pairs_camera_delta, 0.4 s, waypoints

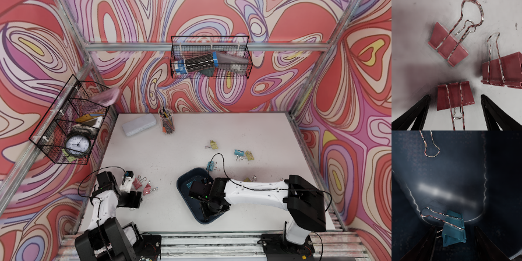R 73 342 802, -1 59 80, 94 -26 21, 57. L -292 314 859, 13 35 93, 99 2 -15, 77. Camera 884, 0 -64 -77

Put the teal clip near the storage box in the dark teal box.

R: position x=+14 y=-58 z=-36 rotation rx=+0.2 ry=-3.6 rz=-3.8 grip=+1 | L: position x=+13 y=-53 z=-59 rotation rx=-2.5 ry=-0.8 rz=-3.7 grip=-1
